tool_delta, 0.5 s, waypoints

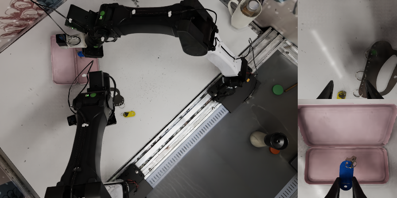R -236 695 291, -51 85 -8, -13 1 99, 21. L -164 717 53, -16 98 -6, -31 1 95, 53. Camera 770, 0 99 16, 100 0 0

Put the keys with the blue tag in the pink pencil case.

R505501494499501500488 L501500501501500500499
